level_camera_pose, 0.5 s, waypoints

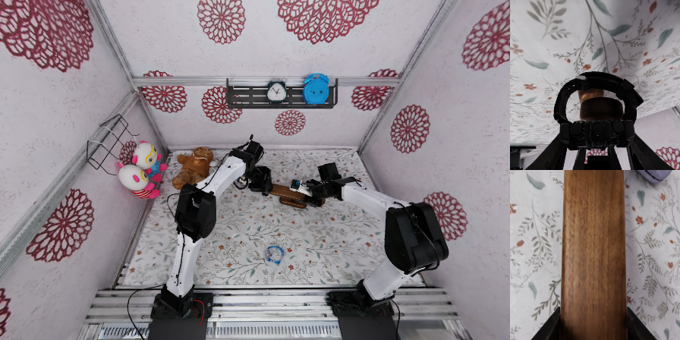R 214 722 452, -42 83 36, 27 -26 93, 51. L 56 690 482, 54 84 7, 26 -24 93, 53. Camera 799, 0 77 64, 100 0 0
R553680363458583536527474593051 L514672370554584507526476593053

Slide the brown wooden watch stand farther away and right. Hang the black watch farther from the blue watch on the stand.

R553680363458583536526473593038 L526673369553584510525473593040
